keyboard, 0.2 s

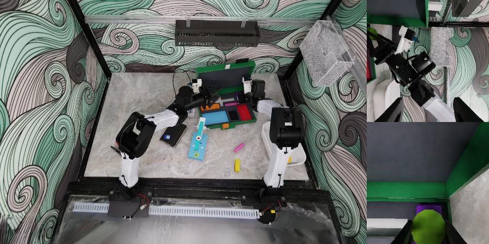R 332 891 712, -12 63 77, 99 -1 17, 39. L 156 712 577, 91 -1 42, -1 -100 0, 61. Camera 956, -1 86 51, 100 1 0

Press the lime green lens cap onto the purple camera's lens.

R> f4 s1 x13
